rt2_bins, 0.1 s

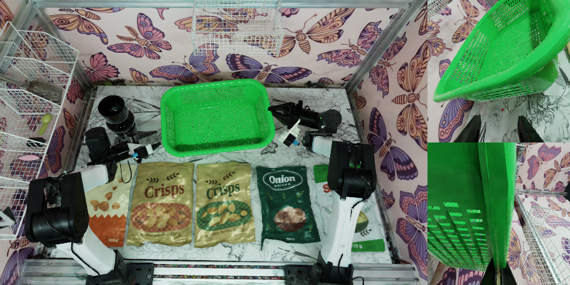R 513 -176 172, 21 97 8, -8 -6 99, 6. L 422 224 126, 52 -83 -20, -68 -26 -69, 38. Camera 19 14 897, 45 1 -89, 1 -100 0

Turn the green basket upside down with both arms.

0 128 128 128 128 128 128 255 132 128 129 136 101 122 151
